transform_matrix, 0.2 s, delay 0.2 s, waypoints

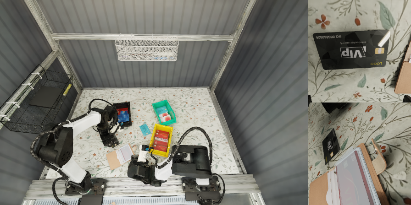R 144 68 38, 71 50 -50, 9 -76 -64, 0. L 247 230 60, -10 8 -99, -85 -52 4, 95. Camera -131 -49 871, 64 -2 -77, -2 -100 0
right matrix: 0.697 0.090 0.711 0.144 -0.409 -0.765 0.498 0.068 0.589 -0.638 -0.496 0.038; gripper: 0.000
left matrix: 0.513 -0.853 -0.098 0.247 -0.851 -0.520 0.076 0.230 -0.116 0.045 -0.992 0.060; gripper: 0.095

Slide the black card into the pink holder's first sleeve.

right matrix: 0.695 0.093 0.713 0.145 -0.412 -0.761 0.501 0.067 0.589 -0.642 -0.490 0.038
left matrix: 0.537 -0.843 -0.036 0.254 -0.842 -0.538 0.050 0.227 -0.062 0.004 -0.998 0.055; gripper: 0.096
